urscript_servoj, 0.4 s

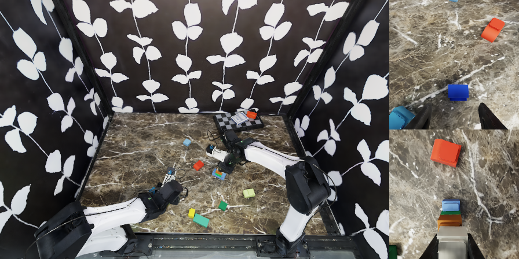R joints 32 103 71 -43 -8 -27, 317 -88 81, 15 26 -95, 86 -52 -1, 31. L joints -51 67 21 -7 -27 -30, 222 144 64, 68 -14 -72, -21 -98 -1, 58. Camera -125 52 898, 64 -1 -77, 0 -100 1
servoj([0.5573, 1.7946, 1.2418, -0.7464, -0.1483, -0.4772]) # right
rq_move(171) # right
servoj([-0.8987, 1.1684, 0.3639, -0.1182, -0.4714, -0.5211]) # left
rq_move(95) # left

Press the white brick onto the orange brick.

servoj([0.5556, 1.7684, 1.2440, -0.7482, -0.1678, -0.4987]) # right
rq_move(255) # right
rq_move(96) # left
